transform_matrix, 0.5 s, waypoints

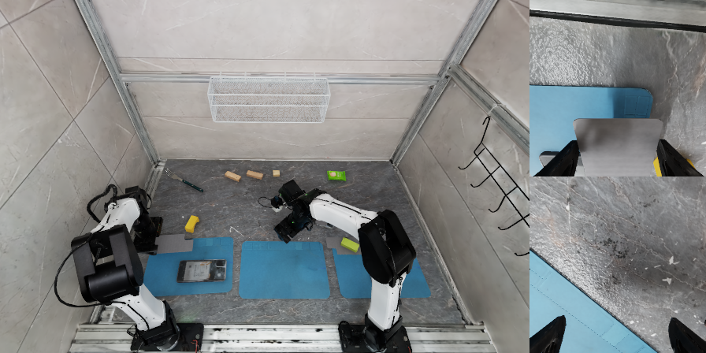R 335 -72 55, 16 14 -98, 68 -73 1, 92. L 273 407 63, 0 0 -100, 100 9 0, 69. Camera -133 31 891, 66 -1 -75, 1 -100 1
right matrix: 0.712 0.683 0.161 0.335 0.668 -0.730 0.143 -0.072 0.216 0.006 -0.976 0.055; gripper: 0.092
left matrix: -0.093 0.996 0.004 0.273 0.996 0.093 -0.003 0.407 -0.003 0.004 -1.000 0.063; gripper: 0.069

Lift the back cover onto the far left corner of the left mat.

right matrix: 0.879 0.447 0.166 0.395 0.439 -0.894 0.086 -0.132 0.187 -0.003 -0.982 0.075; gripper: 0.093
left matrix: -0.069 0.998 -0.004 0.293 0.998 0.069 -0.011 0.427 -0.010 -0.005 -1.000 0.043; gripper: 0.056
